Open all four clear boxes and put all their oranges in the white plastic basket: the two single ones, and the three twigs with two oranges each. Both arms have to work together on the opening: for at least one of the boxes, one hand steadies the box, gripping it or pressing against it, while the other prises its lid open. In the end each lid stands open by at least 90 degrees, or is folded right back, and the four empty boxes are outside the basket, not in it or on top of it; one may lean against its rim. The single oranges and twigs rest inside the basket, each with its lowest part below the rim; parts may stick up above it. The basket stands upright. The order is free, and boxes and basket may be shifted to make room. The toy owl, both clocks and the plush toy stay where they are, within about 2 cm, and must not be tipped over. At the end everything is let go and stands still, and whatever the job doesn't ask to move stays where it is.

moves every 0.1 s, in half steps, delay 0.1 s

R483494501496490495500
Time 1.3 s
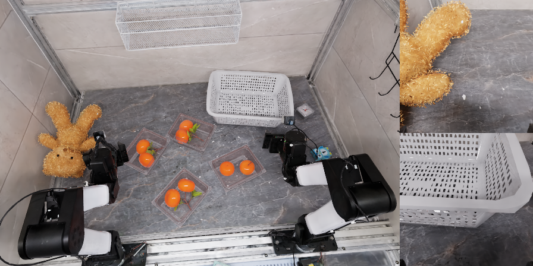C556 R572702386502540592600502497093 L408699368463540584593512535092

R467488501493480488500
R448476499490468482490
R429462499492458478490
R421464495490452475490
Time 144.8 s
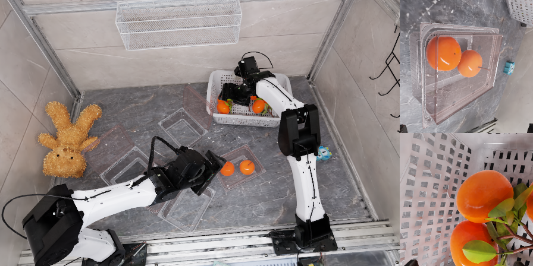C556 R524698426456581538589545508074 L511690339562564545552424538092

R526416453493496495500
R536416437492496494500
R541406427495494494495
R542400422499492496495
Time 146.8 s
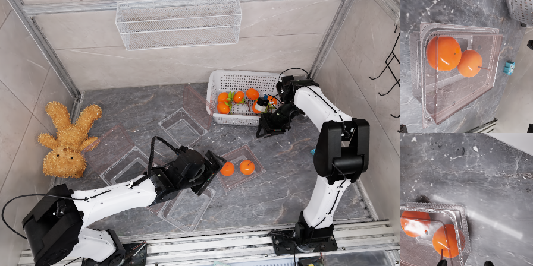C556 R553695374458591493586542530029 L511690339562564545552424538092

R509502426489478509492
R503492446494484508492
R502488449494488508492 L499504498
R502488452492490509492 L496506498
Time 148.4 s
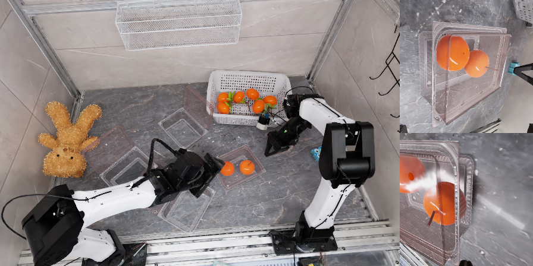C556 R557702359455587479577550540000 L510693338561566544553424539092

R495482475493500504500 L503496503
R497488484
R500496490
R501500494
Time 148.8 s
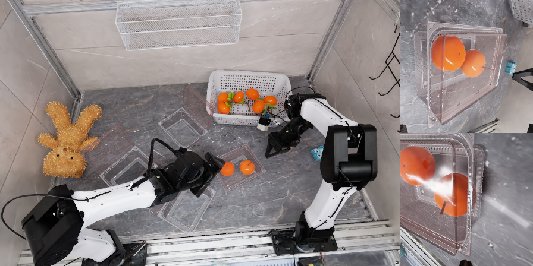C556 R556699356453585477576552539000 L511692339562564545552423538092

hold
hold
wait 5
R497526503 L515516496
R496546501 L528526493
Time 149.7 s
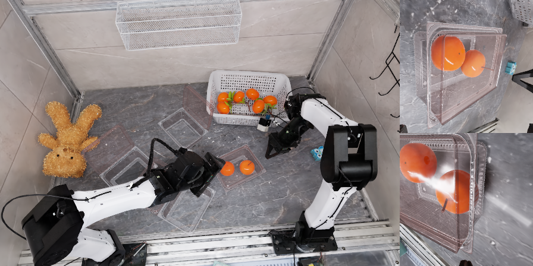C556 R557699355453585476576553538000 L511692339562564545552423538092

R495550504 L532532492
R494550508 L527538496
R493548511 L521530501
R494548508 L518526500501494502500
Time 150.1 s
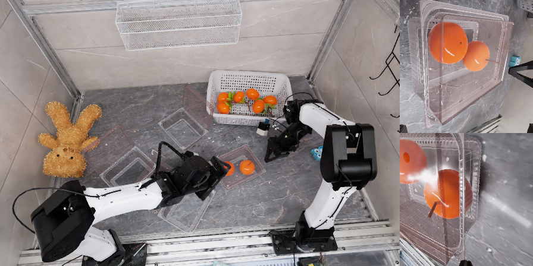C556 R557705354453585476576553539000 L515695336564564542553424537092

R494544508 L516524500500494503500
R494538508 L513524503500494503500
R494532508 L509520505500494503500
R494524505 L512516508501494502500
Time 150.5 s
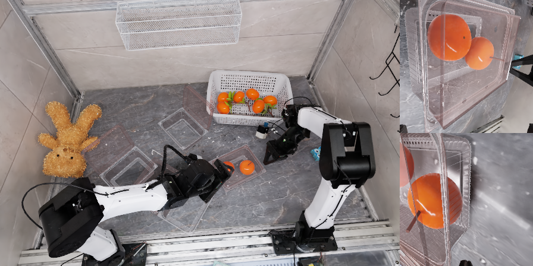C556 R557710354453585477576552539000 L518699335563565542553424538092

R494518505 L515512509501494502500
R494516502 L519510510500494500500
R494514502 L517506512
R494514502 L513500513502494499500
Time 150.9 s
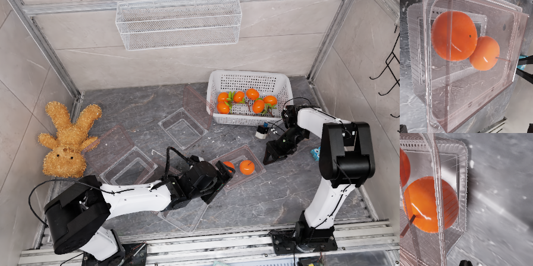C556 R557710355453585478576552540000 L519701335563566542554425538092

R494512499 L510496512503494500500
R494506499 L508498509
R496502501 L508498509
L505502509
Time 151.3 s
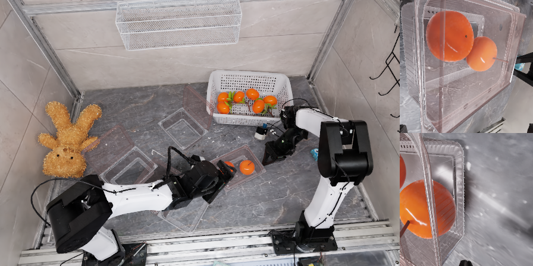C556 R556712355453585477576553538000 L520700336563565543553424538092

L504502507
L501502504
hold
hold
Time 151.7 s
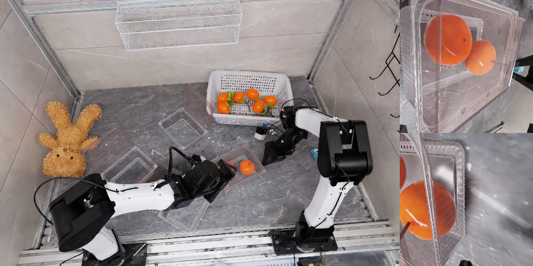C556 R556712355453585476576553538000 L521700336561565544552424539092

hold
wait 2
L507500502
L512500505
L512500505
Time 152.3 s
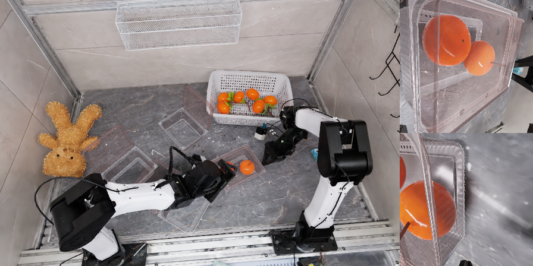C556 R556712355453585476576553538000 L521700337561565545552424539092

L508500504
R500498500 L507498502
R499498498 L507496502
R496498498 L507496502
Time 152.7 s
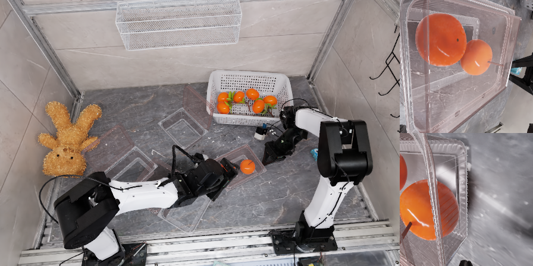C556 R556712355453585476576553538000 L523700338562565545552424538092

R495498497 L504496502
R492498496 L501496502502500496500
R491498495 L501492502507500489500
R489498493 L503488500512500483500
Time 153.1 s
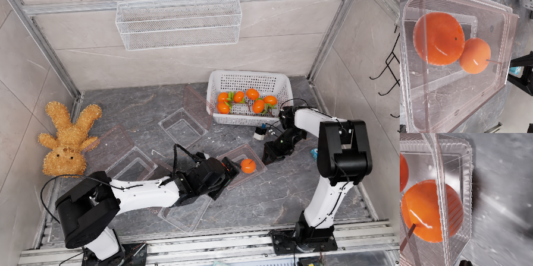C556 R555712355453585476576553539000 L524699338562565545552424538092

R491498492 L502486499516500479500
R492498491 L505482496523508484500
R495498491 L511476494531514490500
R497496490 L515474493537522504500
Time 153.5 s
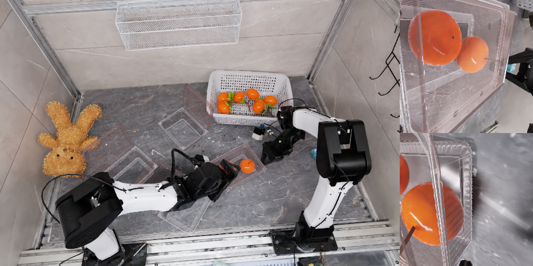C556 R554713355453585477576552539000 L524700337565559547549419534092

R497496487 L517476489540526514500
R497494487 L517480489541530521500
R497494487 L517482489540532527500
R497492490 L513482494529526520500
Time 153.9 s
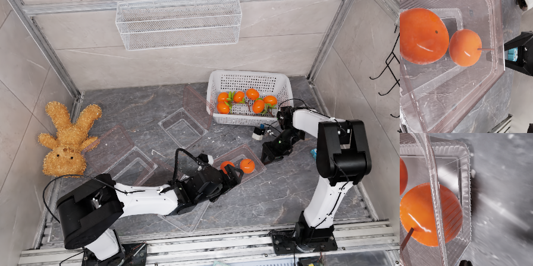C556 R554713355453585477576552539000 L525700335566558548559420516092

R496492493 L515484496529526523500
R500492500 L508496491528528531500
R501494502 L503506485529532538500
R504498502 L502510483530534540500
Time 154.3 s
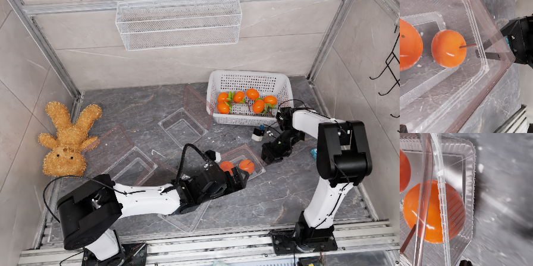C556 R553712354453585476576553538000 L528697334566558547567426497092

L498514488522526531500
L494514492515516521500
L493512498509510514500
L494508499505506509500
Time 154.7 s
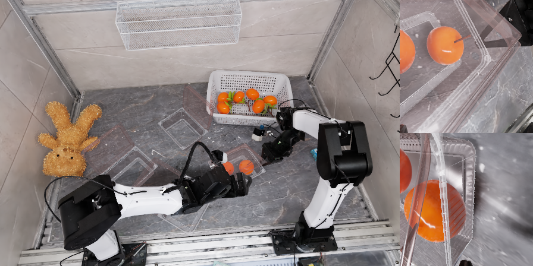C556 R553712353453585476576553538000 L529697333565561546574435482092

L494506499504504507500
L496504498502502506500
L497502500
hold
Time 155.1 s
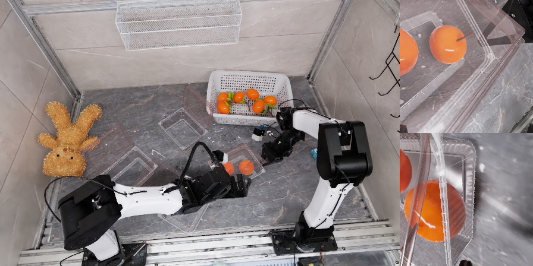C556 R553712353453585476576553538000 L528698332563563545576438480092

hold
hold
R512500508 L498494507490494498500
R524500514 L496490514483488495500
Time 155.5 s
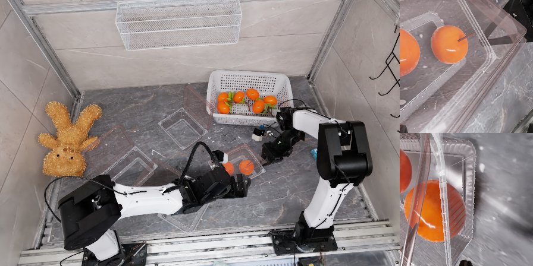C556 R553712353453585476576553538000 L528698332563563545577439480092

R524500514 L490464526474480487500
R517502512 L484444531469474484500
R508508506 L480444529470476483500
R506476508499498496505 L472430536469474478500
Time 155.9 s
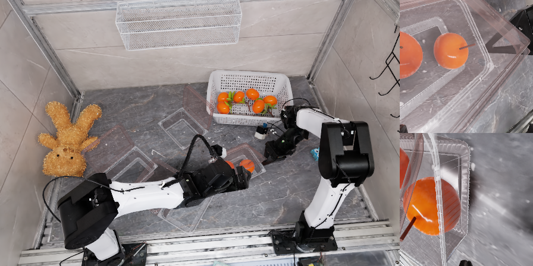C556 R556711355452585477575553539000 L528693337560565546575435494092

R510446512498498494505 L467422542467472475500
R506420513499502486509 L461426553466470474500
R501408504499506477509 L462434554466472474500
R499414493498510473505 L463450540468478477500
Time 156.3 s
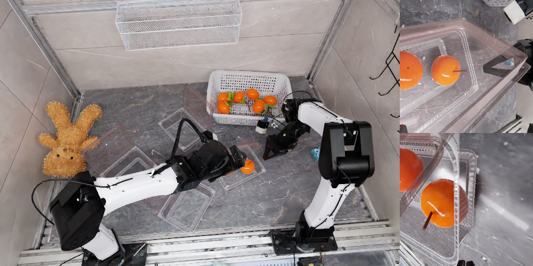C556 R556703358454586479577551539005 L524684346560565547569428511092

R492424484498516466508 L463460543468480477500
R489432483497522461508 L461464550468478477500
R494454487498522466500 L469470541474482477500
R494452492505528465508 L472480538479488481500
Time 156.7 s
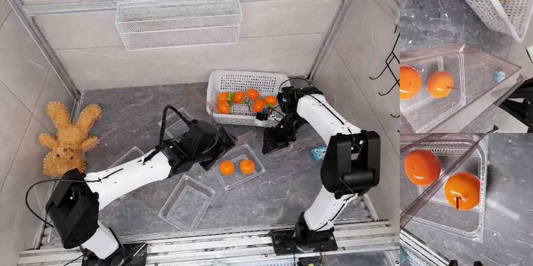C556 R553689356466593482585538536014 L517676358559565548558424530092

R495450494508532462508 L475496536481494487500
R489452496514536460512 L476504540484498490500
R486458499520540461508 L475506549489498493500
R488480502522546461512 L479514543492502494500
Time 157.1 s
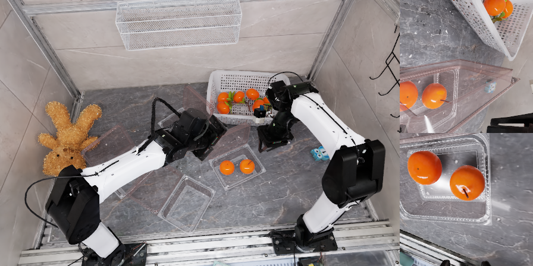C556 R549683353480598490594522527029 L513676365559565547553424537092

R489496509524550463509 L480516539493504495500
R487514516527552467512 L489510524496506495500
R485528520530554470508 L497500513498506494500
R483540524535552474512 L499474480498506494500
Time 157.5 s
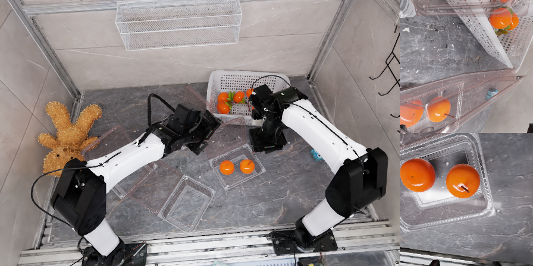C556 R545683350496600499599504511045 L509679370559566546554425539092

R479542528539552478509 L494450458499504493500
R485528533536542484505 L491448458501504494500
R484526534537540488508 L478424476502498493500
R482528535539538491508 L466420497499492493500
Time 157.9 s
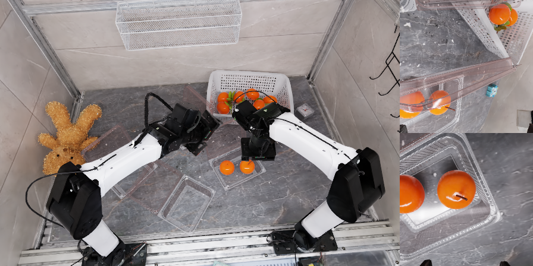C556 R542690349507599510600494493056 L508674367560566546553425538092

R482536525536534491505 L461428509496490495500
R482530525536532494506 L442442524496484495500
R484520528536530497506 L432458530496482495500
R487514529533526499500 L432472530496482495500
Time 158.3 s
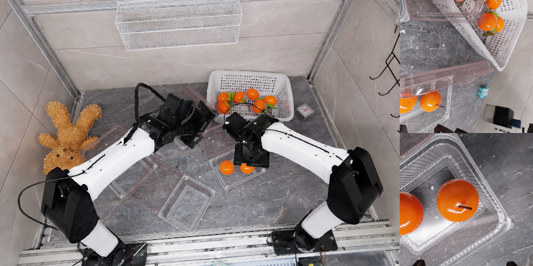C556 R540696348513598518598490483064 L504666370558566548551425541092

R489510527530522499500 L442474524498484494500
R492504528526518500500 L465474511499490493500
R496498527520512499500 L472476507502492493500
R497496525517510499500 L475478507502492493500
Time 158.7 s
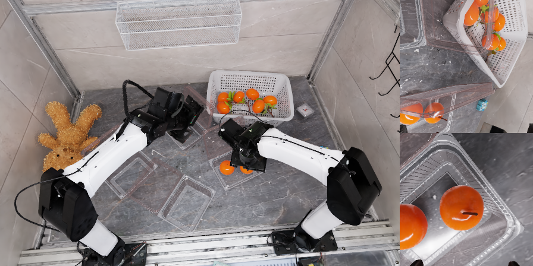C556 R539698349515596524596492475066 L496666375553567552549426546092

R499496521514506499500 L471480508502492493500
R499496521514506499500 L471482508502492493500
R501496520513506497500 L474484506502492493500
R500496516512504498500 L478486505502494493500
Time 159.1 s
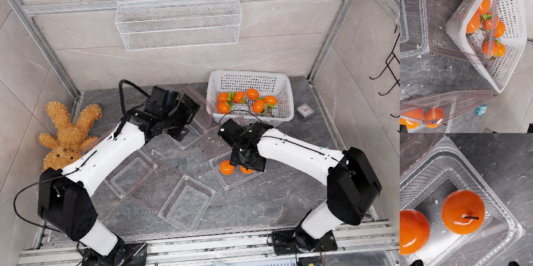C556 R539698350515595526596493472066 L493666377552567553548426548092

R499498511507502499500 L478488505502494493500
R499500506 L475490505502494493500
R498500501 L480490504502494493500
L486490499502496493500
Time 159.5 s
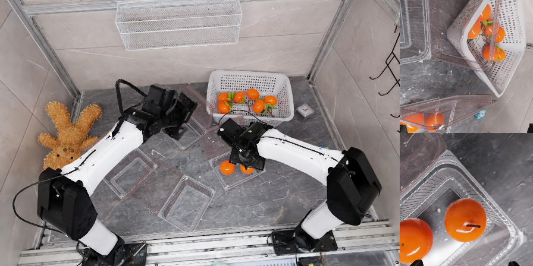C556 R539698352516594530595494471066 L490667379550567554546426549092

L492488496502498493500
L492488496502498493500
L493488495502498493500
L493488495502498493500
L493488495502498493500
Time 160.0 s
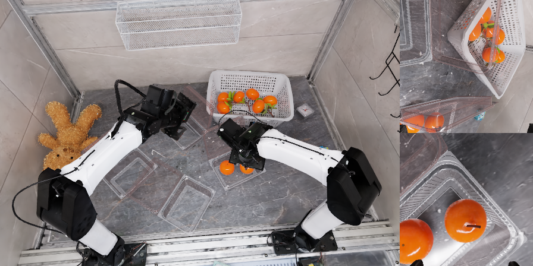C556 R539698352516594531595494471066 L489667378550567555546426549092

L496488498502498493500
L500494500
hold
L503502497
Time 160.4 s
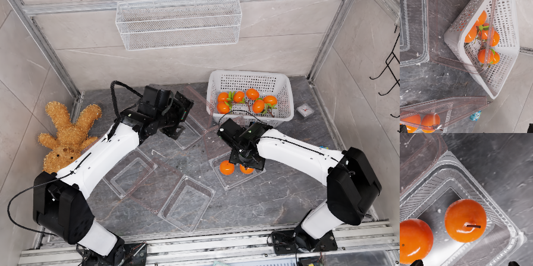C556 R539698352516594531595494471066 L489665379551565557543424548092

L502504499
hold
hold
R505522509499502498495
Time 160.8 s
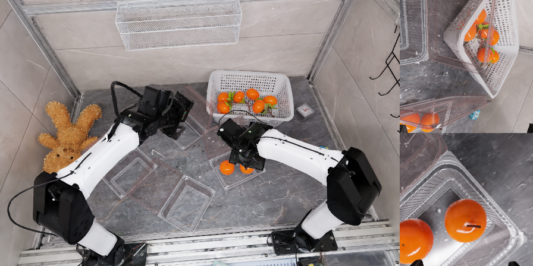C556 R539698352516594531595494471066 L489665378551565556543424548092

R511544520499504498495
R511556522500504500494
R508558522
R502548522
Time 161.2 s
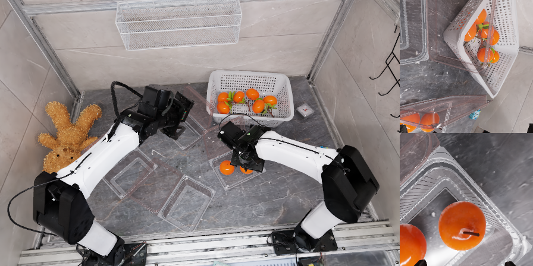C556 R540705352518594529595492470059 L489665378551565556543424548092

R496542521
R494540518
R497542515
R499542514
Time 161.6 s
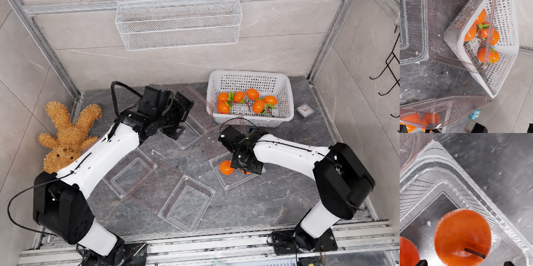C556 R540709353517594530595492470059 L489665378551565556543424548092

R497540513
R497532513
R497524513
R499518511
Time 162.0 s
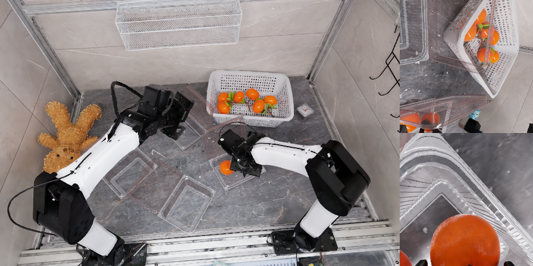C556 R540714354517594530595493470059 L489665378551565556543424548092

R500516510
R502516509497502500495
R504514507497502500495
R504512507497502500492
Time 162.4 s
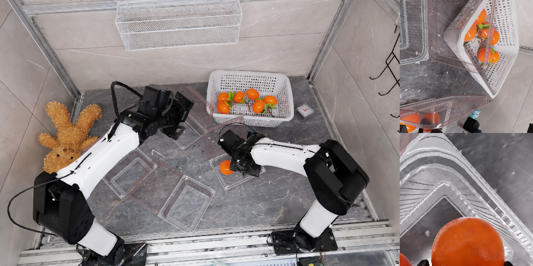C556 R540715354516594531595493470056 L489665378551565556543424548092

R502508509498502501492
R502508509500502500492
R501506507500500500492
R499504506500500500492
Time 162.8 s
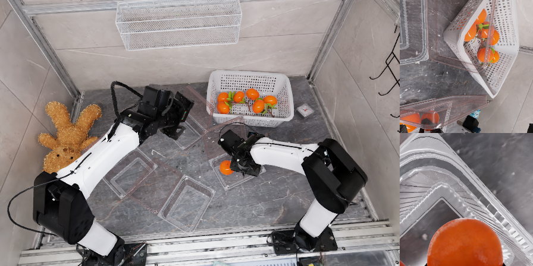C556 R540716354517594530595493469045 L489665378551565556543424548092

R500500503500500500492
R500500503500500500495
R498500501500500500495
R498492504500500500506
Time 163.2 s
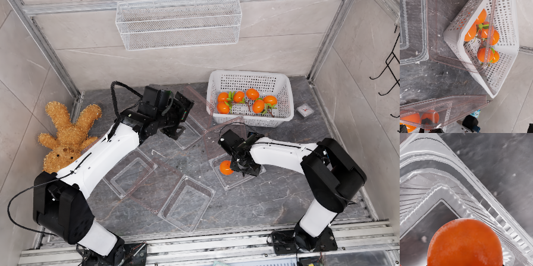C556 R540717355517594530595493469044 L489665378551565556543424548092

R497484505
R496464508
R496448508
R498428504
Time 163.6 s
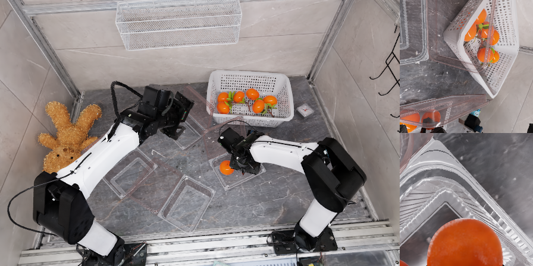C556 R539714356516594530595493469044 L489665378551565556543424548092

R502412499
R506408492
R508410488
R513438484
